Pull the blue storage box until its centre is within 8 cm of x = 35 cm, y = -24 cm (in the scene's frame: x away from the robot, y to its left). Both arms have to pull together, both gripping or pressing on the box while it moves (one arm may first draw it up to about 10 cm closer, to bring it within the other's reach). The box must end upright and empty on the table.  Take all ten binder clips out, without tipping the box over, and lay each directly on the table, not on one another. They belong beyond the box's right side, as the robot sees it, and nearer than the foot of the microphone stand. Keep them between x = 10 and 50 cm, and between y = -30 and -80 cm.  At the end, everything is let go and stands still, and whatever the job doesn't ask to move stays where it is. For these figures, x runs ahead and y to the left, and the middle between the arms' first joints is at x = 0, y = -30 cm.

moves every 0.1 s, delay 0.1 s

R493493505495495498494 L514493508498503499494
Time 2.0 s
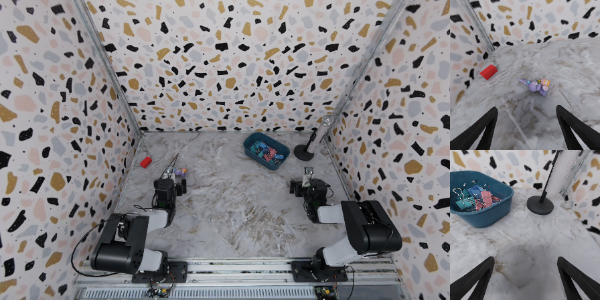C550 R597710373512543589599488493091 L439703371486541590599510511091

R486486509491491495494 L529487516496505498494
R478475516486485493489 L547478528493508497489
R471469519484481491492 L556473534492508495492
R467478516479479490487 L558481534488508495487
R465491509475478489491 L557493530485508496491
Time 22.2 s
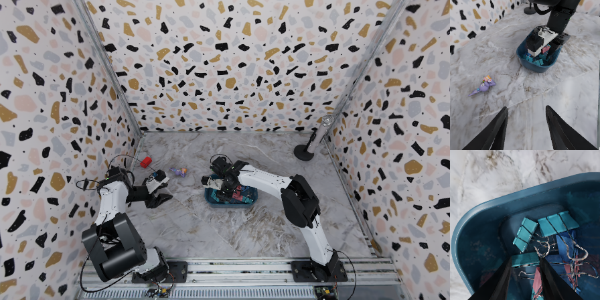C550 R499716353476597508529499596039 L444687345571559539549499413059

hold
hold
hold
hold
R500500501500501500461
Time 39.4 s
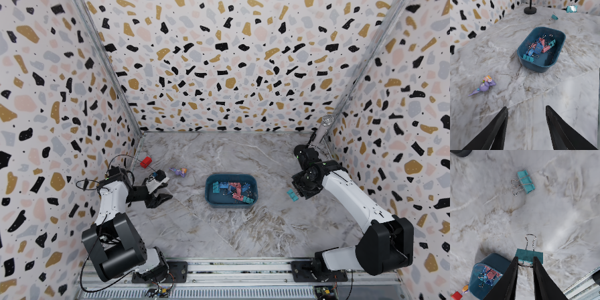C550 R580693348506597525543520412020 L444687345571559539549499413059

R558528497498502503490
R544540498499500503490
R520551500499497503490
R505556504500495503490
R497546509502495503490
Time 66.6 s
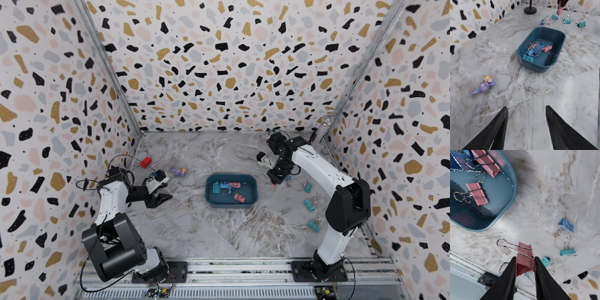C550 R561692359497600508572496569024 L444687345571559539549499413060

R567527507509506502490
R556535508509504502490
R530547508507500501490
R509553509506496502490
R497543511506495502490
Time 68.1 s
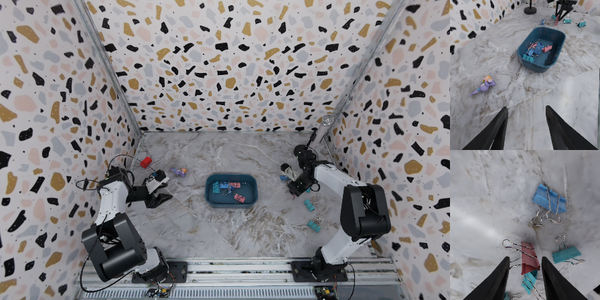C550 R587714361497598519579491560045 L444687345571559539549499413060

hold
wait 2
R501485497
R501471494
R495458492500503500500
R490447494502506501500
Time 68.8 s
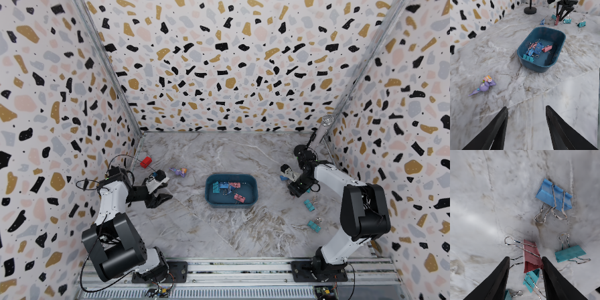C550 R586714359497599516579493561045 L444687345571559539549499413060

R463450493501519502500
R440460490497531502500
R422473485493542503500
R420481484491551503500
R424491482490557502500
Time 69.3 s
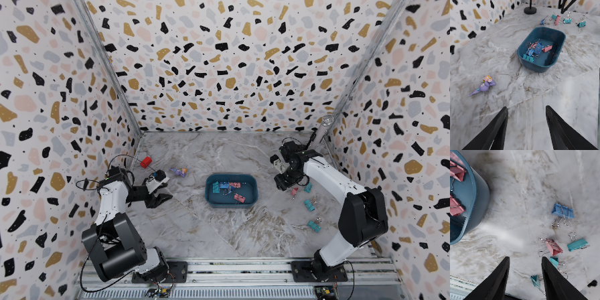C550 R564698357495599516589497545045 L444687345571559539549499413060

R426494482490559501500
R425495481491560500495
R424496482492560500495
R435504483493554500500
R447512484493548500500
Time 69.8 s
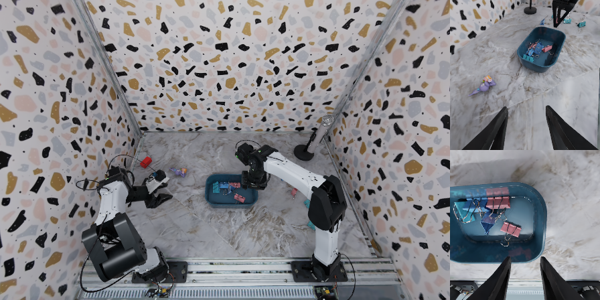C550 R531698352498600506600502493041 L444687345571559539549499413060

R474525489495535498500
R491534495497523498500
R501534500500514498500
R502531502501508499500
R499524505502505500500
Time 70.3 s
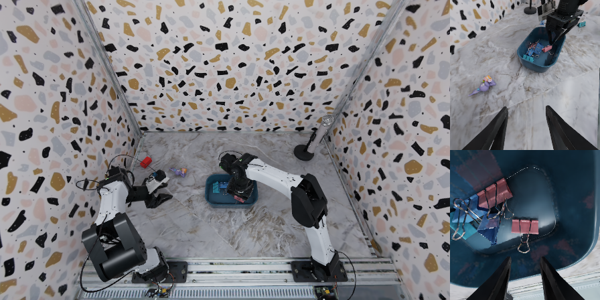C550 R517710347501600499590499457041 L444687345571559539549499413060

R498519506503504500500
R499512505503503499500
R500507504502503499500
R501503504502503498500
R503502502501503498500
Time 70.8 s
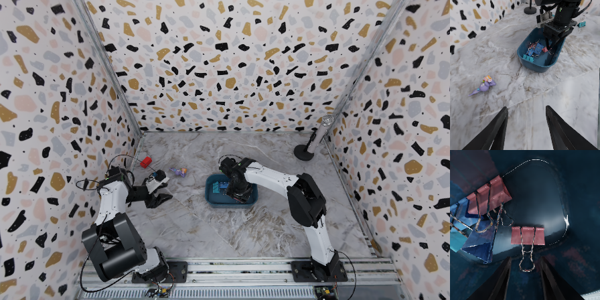C550 R516715348499600501589501455041 L444687345571559539549499413060

R504502501501502497500
R504502501501502497500
R504502501501502497500
R504502501
R503501501
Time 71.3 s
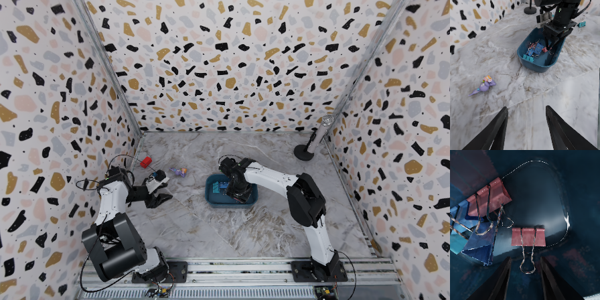C550 R516716348499600501588501453041 L444687345571559539549499413060

R502500500
hold
hold
hold
hold
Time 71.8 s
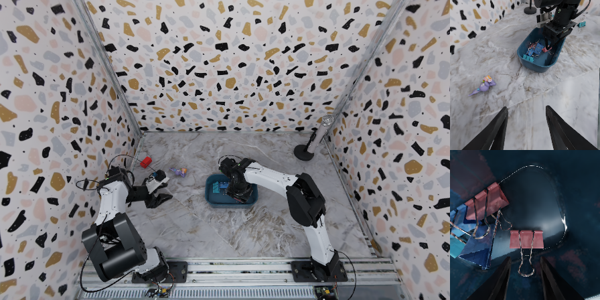C550 R517716349501600502588500453041 L444687345571559539549499413060

hold
hold
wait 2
R499499500500500501460
R500499501500500501460
R499499501500500501481
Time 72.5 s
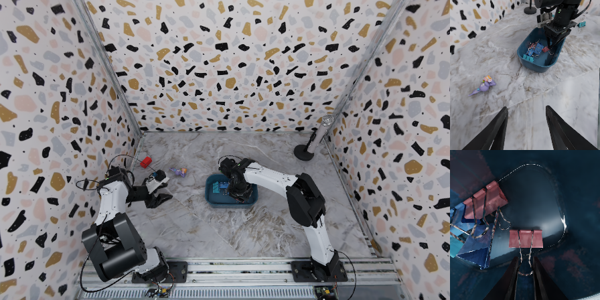C550 R517716348501600502588499453020 L444687345571559539549499413060

R499499500500500501481
R499499500500500501481
R499485500
R499471500
R499457501
R499448501
R508443497
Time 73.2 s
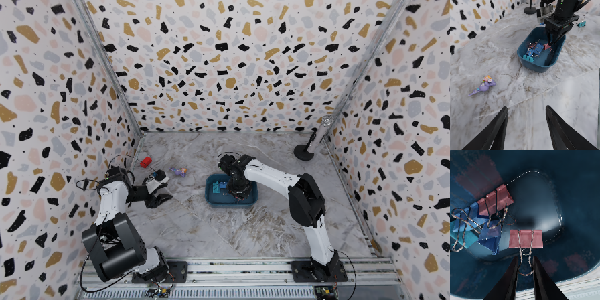C550 R516711349501600502588500453020 L444687345571559539549499413060

R516440492
R543454484497502499490
R566466478498504500490
R586478475498506501490
R587485478500506503490
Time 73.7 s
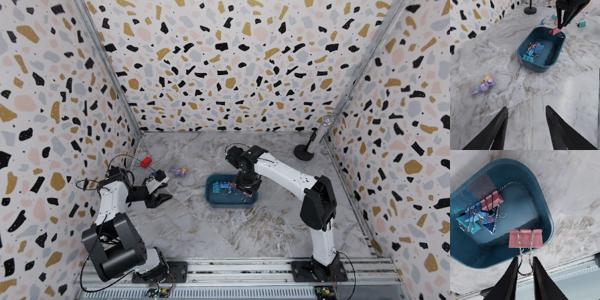C550 R528696345503600499586497450020 L444687345571559539549499413060

R578493482502505505490
R573501484503503505490
R571507484503502505490
R571511485503502505490
R558522488504500504490
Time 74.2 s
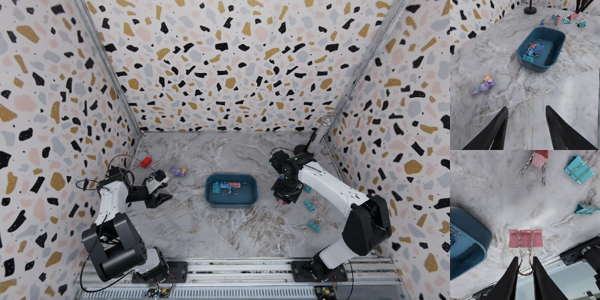C550 R563696335502600496579496439020 L444687345571559539549499413060

R546533492504498504490
R523544498504495503490
R507548505505495503490
R498537511507495504490
R495528514507497504490
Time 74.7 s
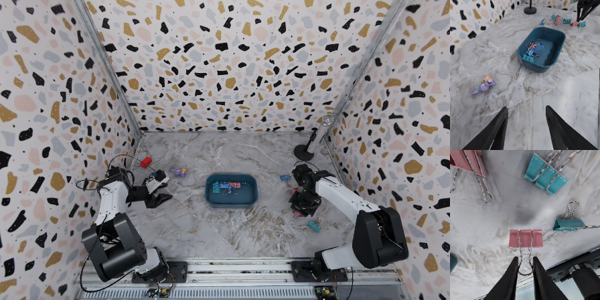C550 R580711328501600493577495437020 L444687345571559539549499413060

R495514514507498503490
R496506511506498503490
R497502507504499502525
R498502503502499502525
R499501501501499502521
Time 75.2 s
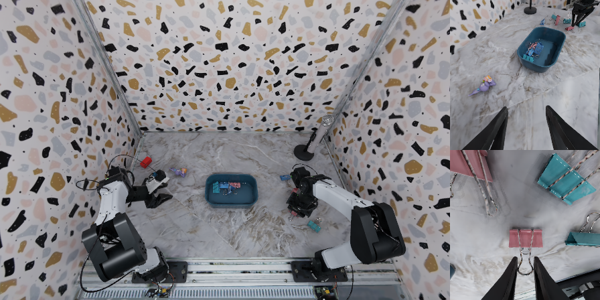C550 R579716332500600498578499438022 L444687345571559539549499413060

hold
hold
hold
hold
hold
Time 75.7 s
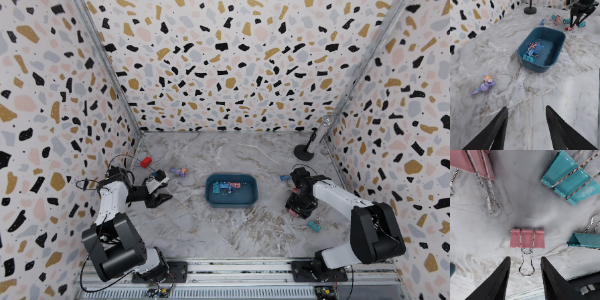C550 R578717332498600498579500439043 L444687345571559539549499413060

hold
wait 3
R501485500
R501470501
R497456503501499500500
R492449506502498500500
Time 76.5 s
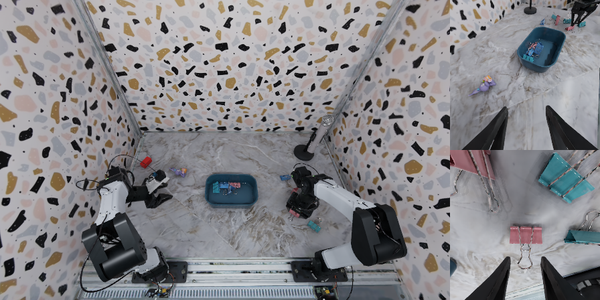C550 R578713332498600499579501439043 L444687345571559539549499413060

R469458511503490501500
R447468513504484501500
R427477520505479501500
R421483527506479502500
R419489532508480502505
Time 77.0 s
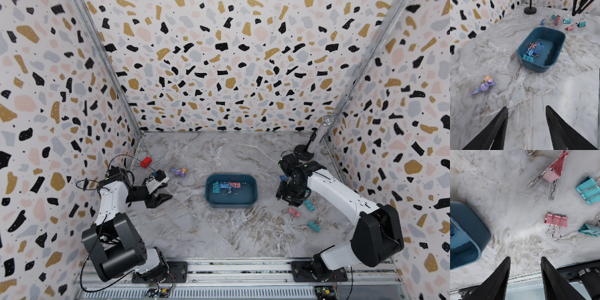C550 R561698339494600506590508457043 L444687345571559539549499413060

R418493535509480503505
R417497537511479503500
R415499540512478503500
R423505537512479503500
R430510534511481503500
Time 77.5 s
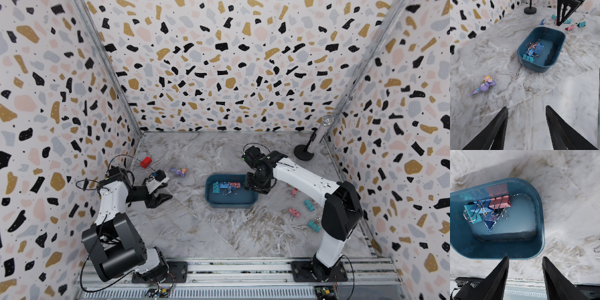C550 R528697351487598512598514486047 L444687345571559539549499413060

R454524526508487501500
R471535521506493500500
R484536515505497500500
R488534513504499500500
R489529511503499500500
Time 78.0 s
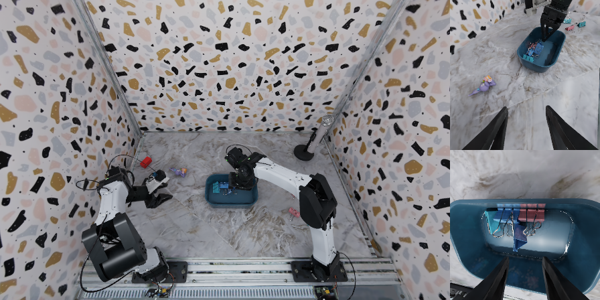C550 R515707358483597515599517500047 L444687345571559539549499413060

R489525511503499500500
R492518508503499500500
R494513506
R495508504
R496507504
